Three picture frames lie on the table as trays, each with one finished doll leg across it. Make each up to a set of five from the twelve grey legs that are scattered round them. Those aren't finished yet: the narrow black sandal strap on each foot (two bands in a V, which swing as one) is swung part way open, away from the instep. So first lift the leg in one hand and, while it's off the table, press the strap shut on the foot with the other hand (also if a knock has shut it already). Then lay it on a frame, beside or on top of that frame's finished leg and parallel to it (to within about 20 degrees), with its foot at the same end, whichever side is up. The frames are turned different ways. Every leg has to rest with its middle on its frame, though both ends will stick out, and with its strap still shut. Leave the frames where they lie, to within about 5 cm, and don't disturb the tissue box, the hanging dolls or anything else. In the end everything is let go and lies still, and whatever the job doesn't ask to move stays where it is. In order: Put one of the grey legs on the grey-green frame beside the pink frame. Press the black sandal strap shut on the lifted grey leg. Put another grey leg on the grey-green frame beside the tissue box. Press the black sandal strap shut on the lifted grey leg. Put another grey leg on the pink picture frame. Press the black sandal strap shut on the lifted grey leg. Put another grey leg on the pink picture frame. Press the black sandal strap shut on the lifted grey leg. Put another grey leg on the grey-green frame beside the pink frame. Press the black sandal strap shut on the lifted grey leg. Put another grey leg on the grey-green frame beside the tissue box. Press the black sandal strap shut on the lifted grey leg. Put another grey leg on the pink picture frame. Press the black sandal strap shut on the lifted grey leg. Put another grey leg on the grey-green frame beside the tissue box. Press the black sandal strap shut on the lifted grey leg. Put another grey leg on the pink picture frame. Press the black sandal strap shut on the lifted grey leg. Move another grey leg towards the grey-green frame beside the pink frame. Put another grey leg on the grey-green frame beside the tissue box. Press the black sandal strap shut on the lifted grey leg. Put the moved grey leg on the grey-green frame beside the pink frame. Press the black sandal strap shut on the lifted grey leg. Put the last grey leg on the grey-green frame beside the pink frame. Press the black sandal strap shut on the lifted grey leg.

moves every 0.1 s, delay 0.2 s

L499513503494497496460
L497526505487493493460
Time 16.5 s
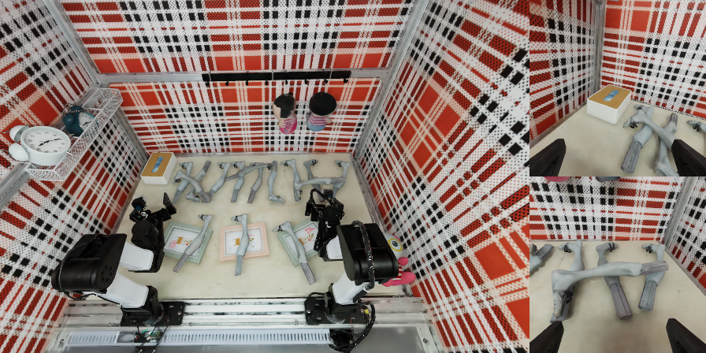C551 R556699377513522597599493488094 L390687369468497595594491532094

L502530514484492489467
L507525521484491487488
L511520527484490485493
L513520529483489484500
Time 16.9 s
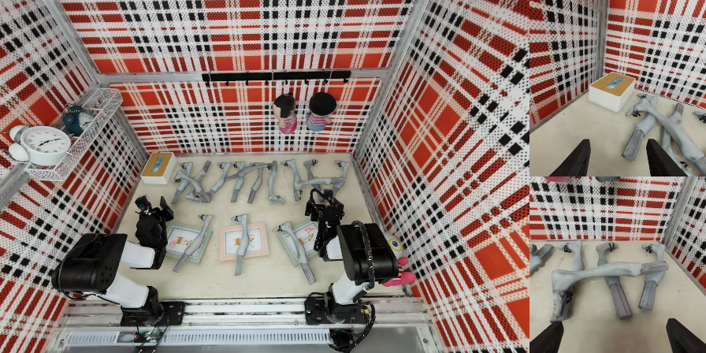C551 R556699377513522597599493488094 L392693373464511593592488537043

L513522528481489483500
L513527527480489483500
L513533526478488484500
L514534525477488484500
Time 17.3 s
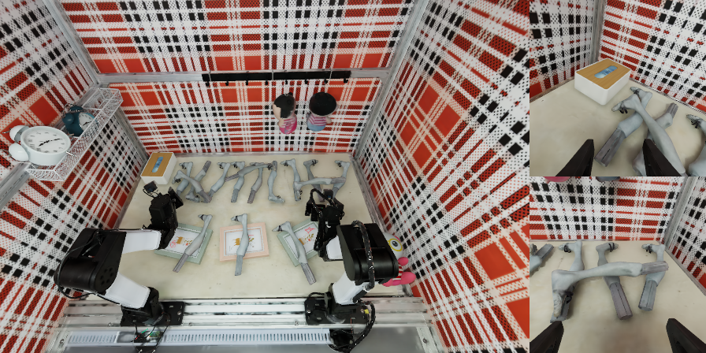C551 R556699377513522597599493488094 L399693385462527588587478544042

L514529524478489485500
L513525523480489485500
L511522522482490487500
L512521522483491488500
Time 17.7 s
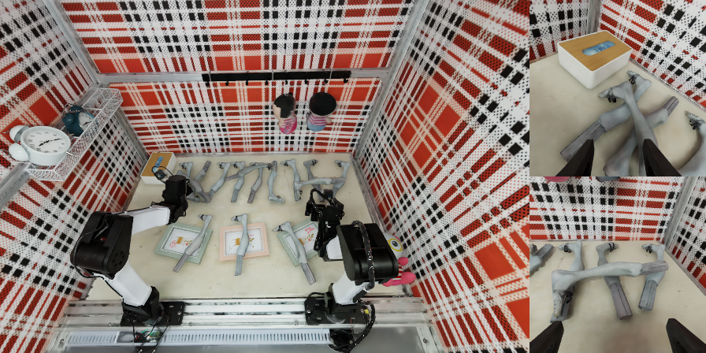C551 R556699377513522597599493488094 L405697397461547579579473555042

L511518518486493490500
L510514515488494491500
L507511509491496494500
L505509507493497495500
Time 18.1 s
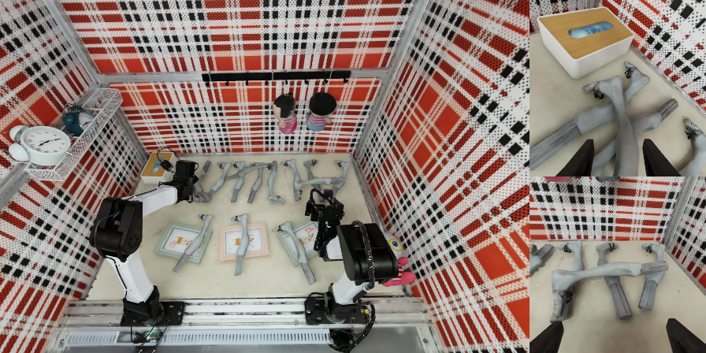C551 R556699377513522597599493488094 L409699407462559571571470564042

L503508502495498497500
L502507500496499499500
L501505498497499500500
L501504499
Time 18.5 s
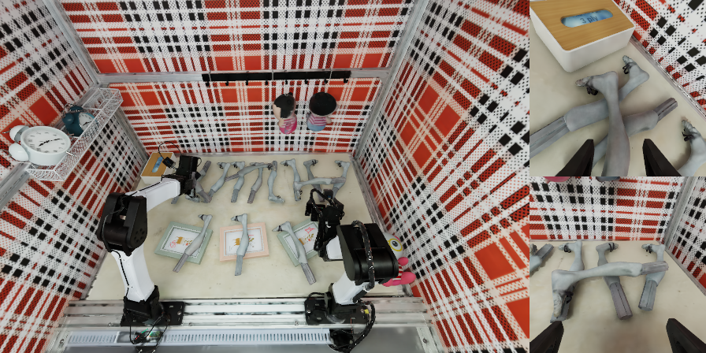C551 R556699377513522597599493488094 L411700409463564568569470566042

L501503500
L500503500
L500503500
hold
